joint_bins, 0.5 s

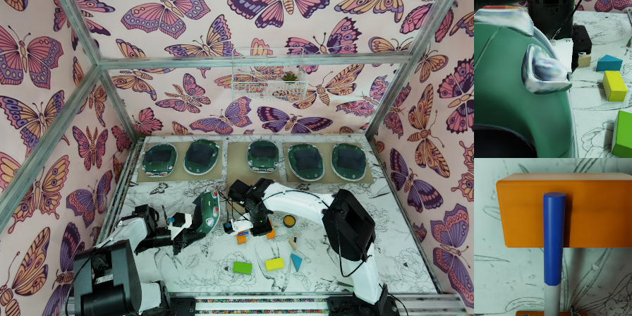R joints 52 120 91 -62 1 -52, 241 2 45, -1 -2 -100, 97 24 -1, 25. L joints 14 79 32 -53 76 100, 198 186 135, 21 -95 -23, -98 -21 0, 21. Camera -116 61 883, 63 1 -77, -1 -100 -2

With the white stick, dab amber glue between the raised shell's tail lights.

128 128 128 128 128 128 65 128 128 128 128 128 128 0
